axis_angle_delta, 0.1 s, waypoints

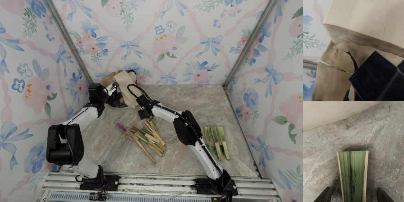R 442 92 19, 41 24 -88, 51 -86 0, 58. L 500 328 214, 92 6 -39, -27 -62 -74, 6. Camera -94 2 850, 62 4 -78, 3 -100 -3

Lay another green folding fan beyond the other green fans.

right position: -0.1 -0.2 -0.7; rotation: -0.37 0.47 0.80 1.5; gripper: 5.8
left position: 0.0 0.1 0.0; rotation: -0.83 -0.43 0.36 0.1; gripper: 0.0
